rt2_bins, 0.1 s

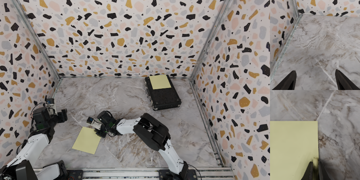R 264 175 16, 18 70 -69, 97 -24 0, 8. L 329 384 135, 85 12 -52, 14 -99 0, 70. Camera -125 -54 887, 64 -2 -77, -1 -100 2

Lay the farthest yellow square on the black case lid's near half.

0 127 129 137 128 127 126 254 128 128 128 128 128 128 82
